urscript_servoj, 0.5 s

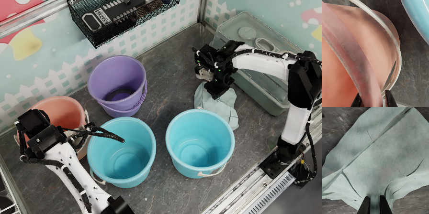R joints 10 105 83 -69 0 6, 330 -247 87, -1 -1 -100, 6 -100 1, 9. L joints 4 110 107 -65 7 99, 451 323 184, 40 -9 -91, -91 6 -41, 19. Camera 7 286 962, 41 -32 -86, -62 -79 0
servoj([0.1755, 1.8329, 1.4410, -1.1968, -0.0076, 0.1127]) # right
rq_move(231) # right
servoj([0.0768, 1.9131, 1.8734, -1.1294, 0.1286, 1.7240]) # left
rq_move(204) # left

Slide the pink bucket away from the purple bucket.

servoj([0.1700, 1.6612, 1.6125, -1.4409, 0.0033, 0.0932]) # right
rq_move(255) # right
servoj([0.0668, 2.0488, 2.1215, -1.1522, -0.0604, 1.4637]) # left
rq_move(238) # left
